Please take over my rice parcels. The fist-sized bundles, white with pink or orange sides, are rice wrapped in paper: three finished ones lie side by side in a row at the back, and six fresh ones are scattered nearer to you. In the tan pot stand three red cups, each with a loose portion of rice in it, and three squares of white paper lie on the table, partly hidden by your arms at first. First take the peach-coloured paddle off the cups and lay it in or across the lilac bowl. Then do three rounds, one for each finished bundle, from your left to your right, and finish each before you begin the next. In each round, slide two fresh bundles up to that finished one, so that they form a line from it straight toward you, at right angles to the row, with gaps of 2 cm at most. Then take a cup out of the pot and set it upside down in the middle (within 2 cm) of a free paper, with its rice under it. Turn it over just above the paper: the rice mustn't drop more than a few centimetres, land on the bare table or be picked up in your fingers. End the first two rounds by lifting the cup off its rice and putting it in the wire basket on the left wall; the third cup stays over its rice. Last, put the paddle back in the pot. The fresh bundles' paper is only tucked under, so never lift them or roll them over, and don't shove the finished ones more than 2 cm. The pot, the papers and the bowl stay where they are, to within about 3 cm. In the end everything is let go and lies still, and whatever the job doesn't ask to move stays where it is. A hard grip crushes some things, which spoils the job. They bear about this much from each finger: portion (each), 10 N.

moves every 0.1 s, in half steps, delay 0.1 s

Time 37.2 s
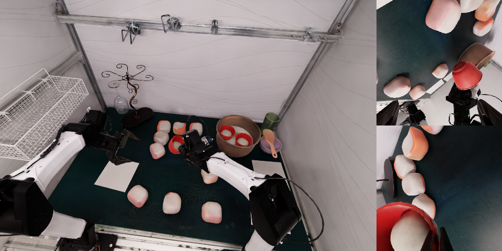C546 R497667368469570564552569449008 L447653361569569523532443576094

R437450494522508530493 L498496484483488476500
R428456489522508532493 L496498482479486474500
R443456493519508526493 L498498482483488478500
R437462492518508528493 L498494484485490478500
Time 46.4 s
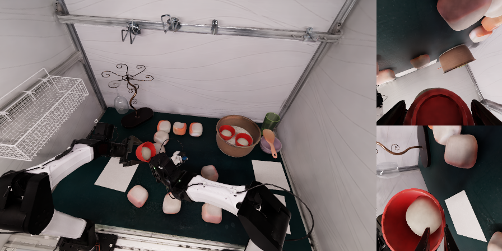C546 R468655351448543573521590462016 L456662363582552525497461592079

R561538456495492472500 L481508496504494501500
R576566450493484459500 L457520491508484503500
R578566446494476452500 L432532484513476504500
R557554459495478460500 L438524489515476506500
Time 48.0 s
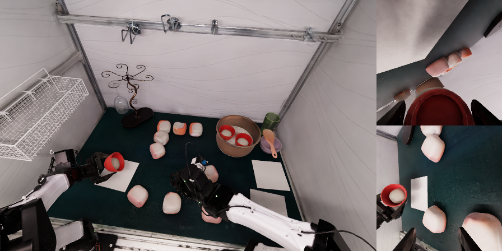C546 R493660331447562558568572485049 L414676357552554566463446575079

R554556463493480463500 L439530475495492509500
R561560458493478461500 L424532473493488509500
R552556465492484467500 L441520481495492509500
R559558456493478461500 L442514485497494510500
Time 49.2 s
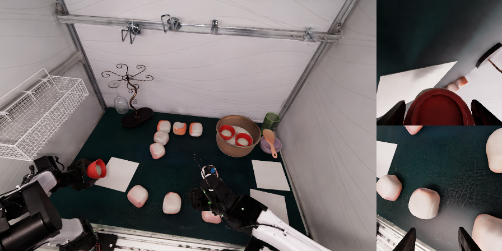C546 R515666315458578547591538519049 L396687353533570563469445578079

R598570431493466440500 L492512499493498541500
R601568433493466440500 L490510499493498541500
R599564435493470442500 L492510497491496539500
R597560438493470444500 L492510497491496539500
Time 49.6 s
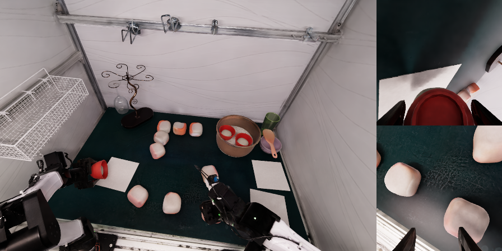C546 R527671307467584543591517537049 L398687354521578559484443580079

R584556447492478451500 L490506497491494539500
R571550457491484457500 L487506496493494539500
R552544467490490467500 L487504496493492539500
R539540477489494473500 L487502496493492541500
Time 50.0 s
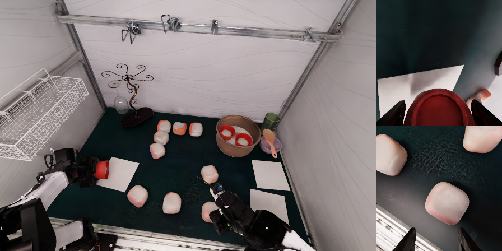C546 R533673303473587542590507544049 L399686355510582557495443582079

R532536482489498479500 L489502495493492541500
R528532484490500481500 L487500496493492541500
R526530485490502483500 L485498496493492543500
R526530485490502483500 L483498496493492545500
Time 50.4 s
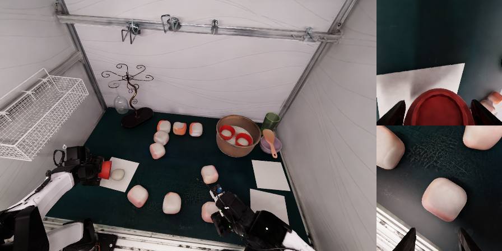C546 R534674302474588541589505546049 L403687355498584555507446584079

R523526487490502485500 L486494500494492551500
R515518492493502489500 L488492501495492555500
R507508495497502494500 L488492503495492559500
R504502498 L486496500493490561500
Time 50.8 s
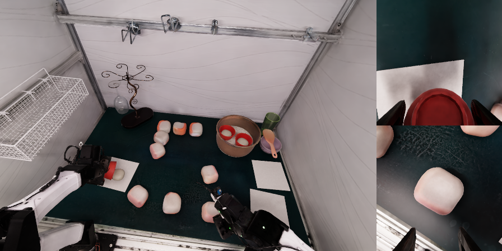C546 R536677300481591537589501545049 L407686356483583554522450584079

R500500500 L482496498494490565500
L482494498496490565500
L480492498498492567500
L482490498498492567500
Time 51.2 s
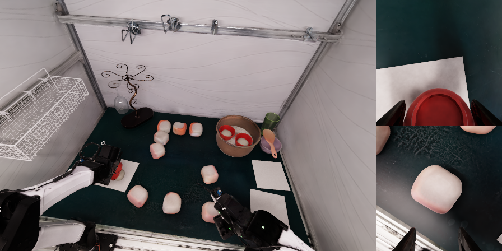C546 R537677300482591537589500545049 L411687357464578552537461584079

L482492498498494567500
L484492498498494567500
L483494496498496567500
L483496496498498567500
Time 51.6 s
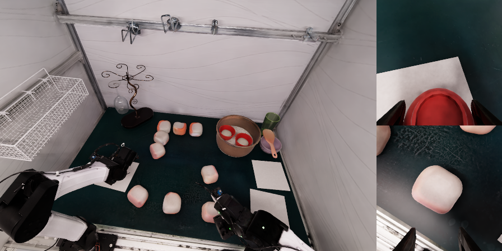C546 R537677300481591537590500544049 L414687359446567551550476583079

L481496496498498565500
L481498494497500561500
L479496495498498549500
L479496493499498540500
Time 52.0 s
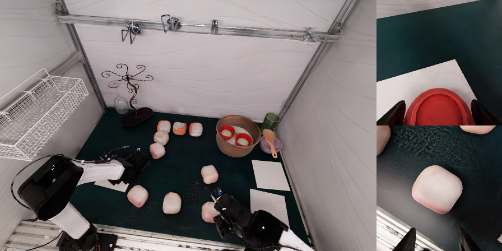C546 R537677300481591537590500544049 L415688360433553553557490582079

L479494491498498534500
L479494491499498528500
L478492489499498524500
L478492489500498520500
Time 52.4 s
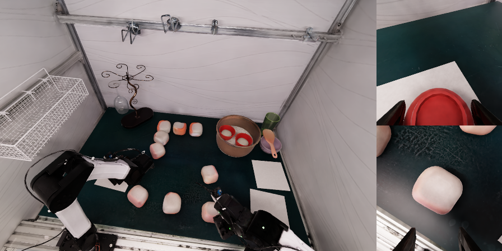C546 R537677300481591538590500544049 L415689360430548553557494582079

L478492489498498520500
L478498489498498520500
L478504489498498520500
L481504490498498516500
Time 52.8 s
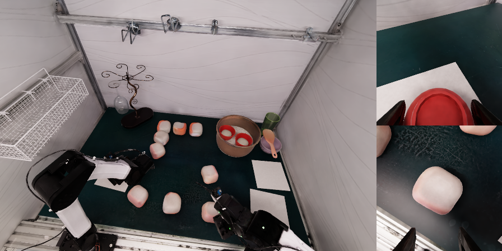C546 R537677300481591538590500544049 L415689360429546553557495582079

L483502490498498514500
L483502490498498512500
L483502490497498510500
L483502490497498510516
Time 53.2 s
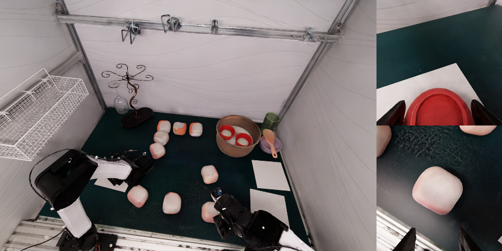C546 R537677300481591538590500544049 L415689360428545553557496582079

L485502490497498510516
L487500490497500510511
L489498491499500508500
L491494495501500506500
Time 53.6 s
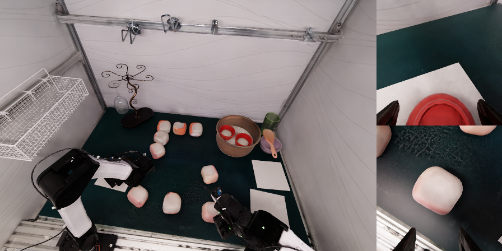C546 R537677300481591538590500544049 L414690359427544552557498582094

L496494499
L498496500
hold
hold
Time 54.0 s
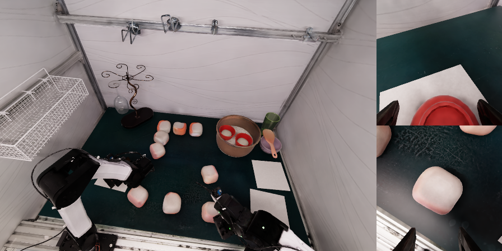C546 R537677300481591538590500544049 L413689359426542552557499582094

hold
L506496501
L512496502498500498500
L517494504
L521492505497500494500
L521498504
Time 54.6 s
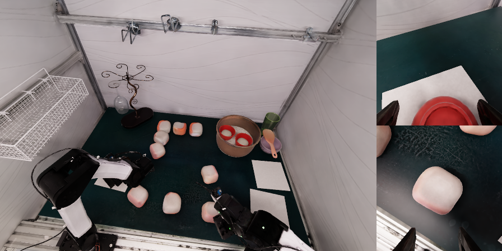C546 R537677300481591538590500544049 L414688359425542552556499583094

L516502502
L512506501
L512506502
L512506502499500494495
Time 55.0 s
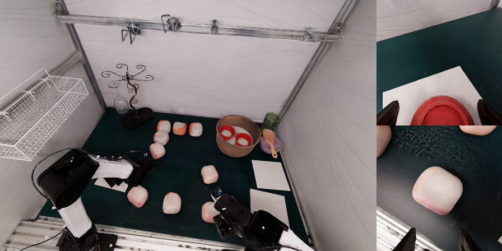C546 R537677300481591538590500544049 L414687359425542551556500583094

L513508504499500494495
L512508502498502496490
L508508501498502496490
L504506500498500498490
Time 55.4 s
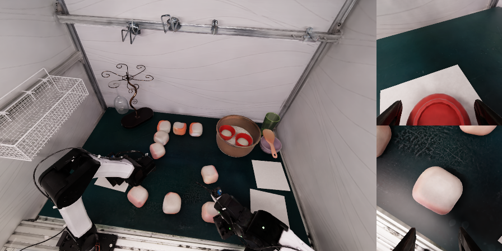C546 R537677300481591538590500544049 L415688359426543552557499582082

L502502500500500498490
L500500500500500500490
L500500500500500500490
L500500500500500500495
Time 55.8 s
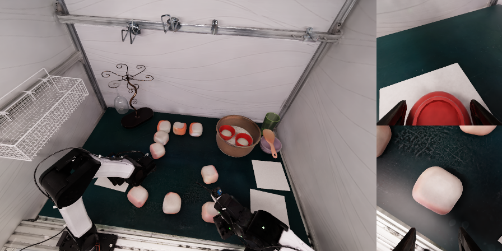C546 R537677300481591538590500544049 L415688359426544551557499582077

L500500500500500500495
L500500500500500500495
L500500500500500500505
L500486500
L500474500
L500440500
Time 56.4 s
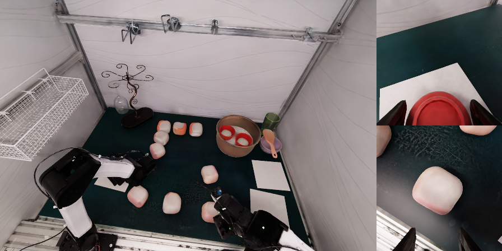C546 R537677300481591538590500544049 L416688359426544551557500582077

L500408498
L498382502504504500500
L495374505502508500500
L487384512496518502500
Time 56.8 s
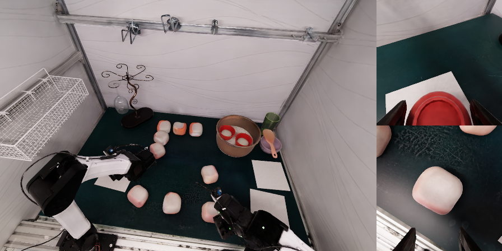C546 R537677300481591538590500544049 L417673361428545553558495582077

L485394522493524505500
L484398534491532505500
L490394548493536505500
L497382561494544503500
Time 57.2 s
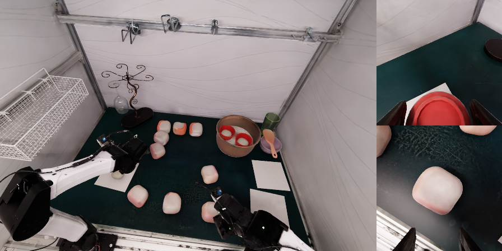C546 R537677300481591538590500544049 L415659363435547560567499574077

L500368568496548500500
L501356570500550500500
L500346568502550498500
L501342556506544499500
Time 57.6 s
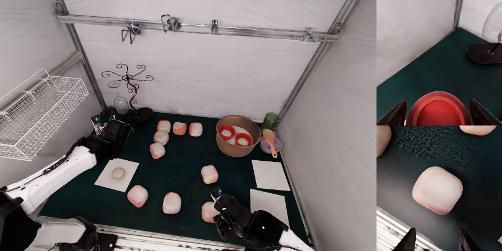C546 R537677300481591538590500544049 L413639373449550570581500559077

L499338544510538499500
L495344527510528499500
L490350515510518499500
L487358510512510499500
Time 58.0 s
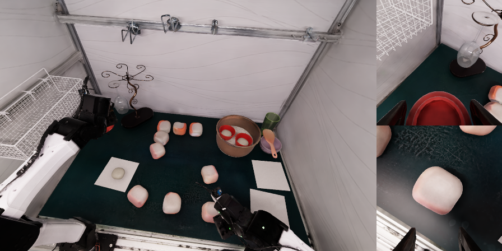C546 R537677300481591538590500544049 L412613379460546580588494547077

L484362504512504499500
L480368500512500499500
L478370499512498497500
L462392499512494497500
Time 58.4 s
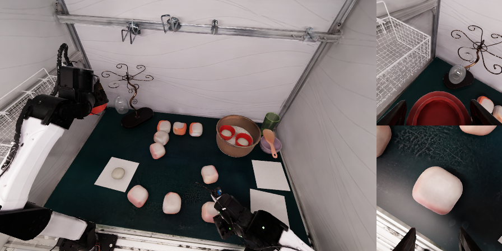C546 R537677300481591538590500544049 L411589380462540583588488546077

L448412500511490495500
L426450505511484493500
L417470510511484493500
L415484515513484490500
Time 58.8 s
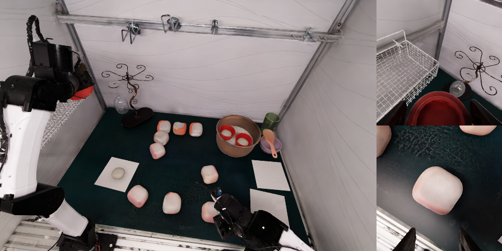C546 R537677300481591538590500544049 L400579380456538581583483553077

L418480520517484490500
L419476526521484489500
L417470530527484489500
L439464526527490491500
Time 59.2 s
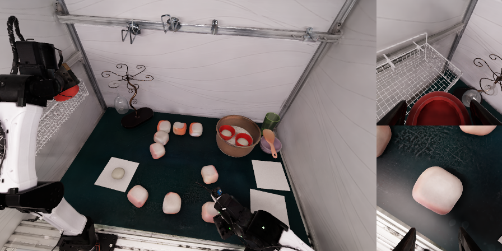C546 R537677300481591538590500544049 L385582382449541576576480562077

L438456524531488492500
L431454525531488492500
L427454525532486494500
L433466526527486493500
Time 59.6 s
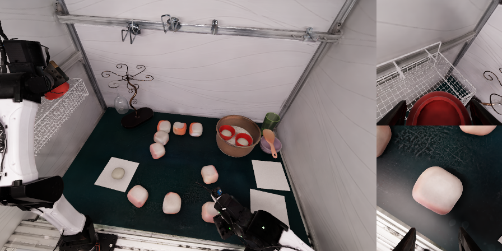C546 R537677300481591538590500544049 L374582384444540573569473567077

L449480526521490491500
L465504525510494487500
L476528521498496484500
L486550516490500483500
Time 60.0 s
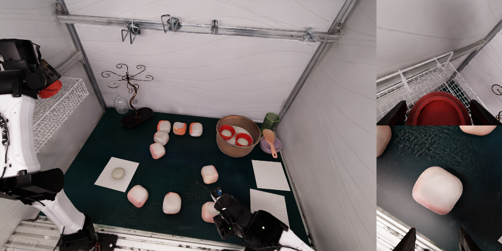C546 R537677300481591538590500544049 L368586387443544570564469571077

L490558513486500484500
L489544507490500487500
L485538508493498489500
L485532508495498491500
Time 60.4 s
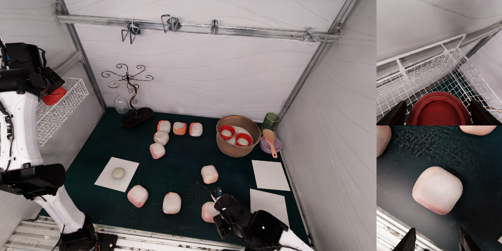C546 R537677300481591538590500544049 L368595388448555565562472573077

L483530508497498492500
L483526510497498494500
L483518510501500496500
L485504510504500498500
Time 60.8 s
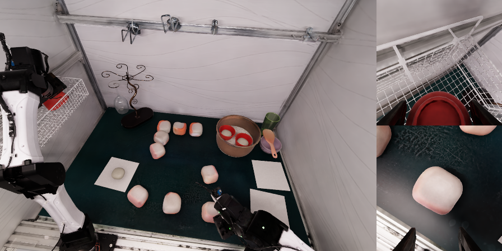C546 R537677300481591538590500544049 L367601388450561561560475576077

L485502508506498497500
L485496508508498499500
L485500510508498499500
L483504510506498499500
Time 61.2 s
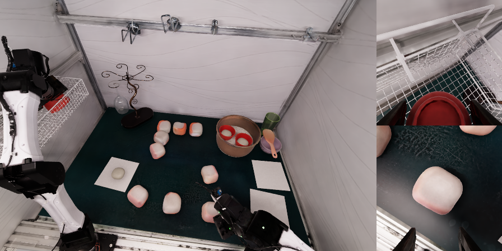C546 R537677300481591538590500544049 L367605388451565559560476576077

L485490510510498501500
L487488508510498501500
L489488505510498501500
L489488505510498501500
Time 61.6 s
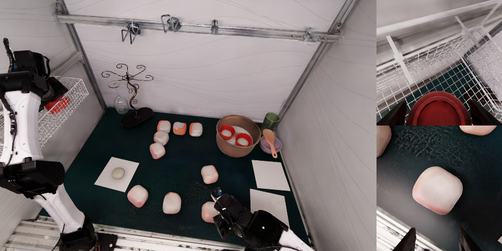C546 R537677300481591538590500544049 L366605389451564559560475576077

L488488503508500501500
L490488503508500501500
L492488501506500501514
L496488500506500501514
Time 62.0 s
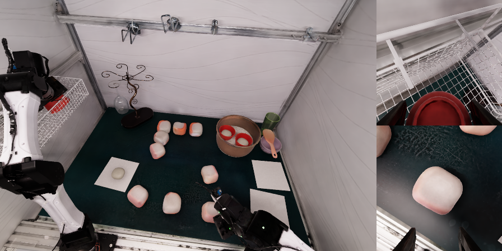C546 R537677300481591538590500544049 L365606389451564560559474576081

L498486500504500501509
L500484500
L500482500506500503500
L500484500506500501500
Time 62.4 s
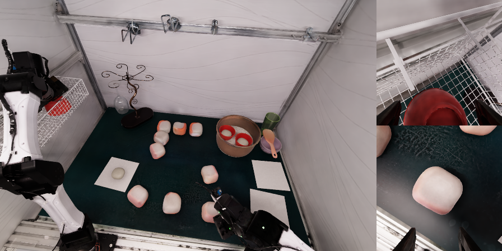C546 R537677300481591538590500544049 L365606389451564560559474576090

L500484500
L500488498
L500490498
L500492498
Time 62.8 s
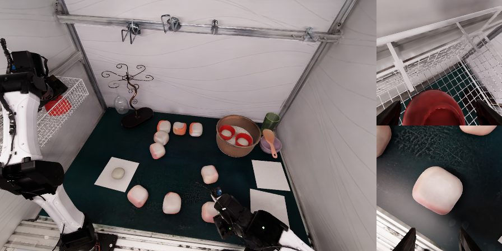C546 R537677300481591538590500544049 L365605389451563561559473576090

L500494498
hold
hold
hold
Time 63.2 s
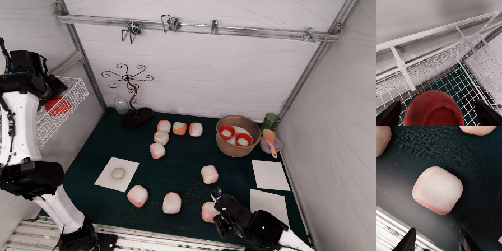C546 R537677300481591538590500544049 L365604389451562561559472576090

hold
R500514500 L504492498502500502500
R500528500 L509482495504500503500
R500556498 L521456489511500509500
R496572500 L530436484516498512500
R492558503 L529438486516498512500
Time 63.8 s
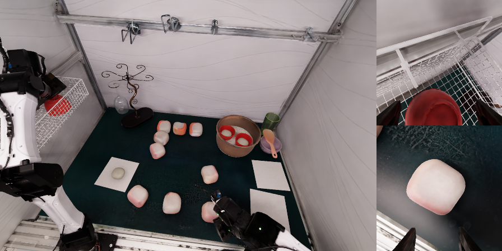C546 R538686299483592535589499545049 L366600388450559564560471574090

R486542516505502505500 L538438481516500512500
R477528527507502509500 L541444477514502512500
R479520525507502507500 L534462484507502511500
R474512533505502505500 L545478476501510510500
